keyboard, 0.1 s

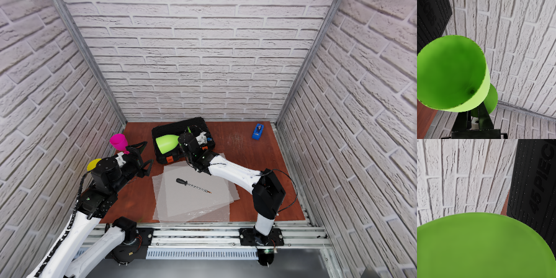R -119 616 513, -37 33 87, 14 94 -30, 15. L -252 569 383, 38 22 90, -7 -96 27, 94. Camera 891, 1 78 63, 100 -1 0

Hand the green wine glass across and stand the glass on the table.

R> x15
